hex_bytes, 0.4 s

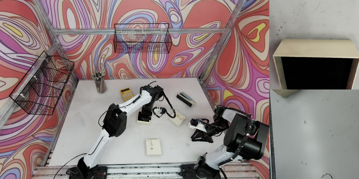R 341 766 278, -68 72 -16, 18 37 91, 16. L 68 774 454, -9 99 8, -16 6 -98, 90. Camera 845, -1 75 66, 100 1 0

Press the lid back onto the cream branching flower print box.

800800800800800800D1F8037FF7FE8017F8805001
